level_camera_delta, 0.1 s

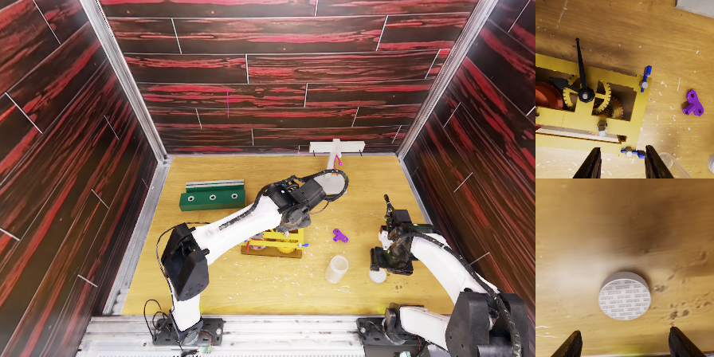R 370 822 290, 0 100 0, 99 0 -13, 68. L 73 707 401, 12 92 38, 97 -18 15, 31. Camera 885, -1 77 63, 100 1 0

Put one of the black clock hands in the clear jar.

R500500500500500500501 L475526514472497509499
